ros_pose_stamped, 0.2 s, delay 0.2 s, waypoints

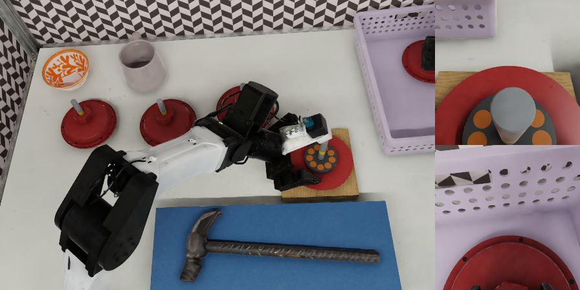R 654 -373 53, 75 0 -66, 0 -100 0, 38. L 379 -92 59, 5 -80 -60, -100 -9 3, 90. Camera -3 -6 847, 46 11 -88, 6 -99 -10
right_pose: {position: {x: 0.6539, y: -0.3730, z: 0.0534}, orientation: {x: 0.910, y: -0.002, z: 0.414, w: 0.001}}
right_gripper: {position: 0.0377}
left_pose: {position: {x: 0.3791, y: -0.0921, z: 0.0595}, orientation: {x: 0.665, y: -0.598, z: 0.320, w: 0.312}}
left_gripper: {position: 0.0903}

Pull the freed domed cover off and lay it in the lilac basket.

right_pose: {position: {x: 0.6523, y: -0.3742, z: 0.0466}, orientation: {x: 0.910, y: -0.010, z: 0.415, w: 0.002}}
right_gripper: {position: 0.0000}
left_pose: {position: {x: 0.3872, y: -0.1029, z: 0.0563}, orientation: {x: 0.661, y: -0.596, z: 0.332, w: 0.313}}
left_gripper: {position: 0.0908}
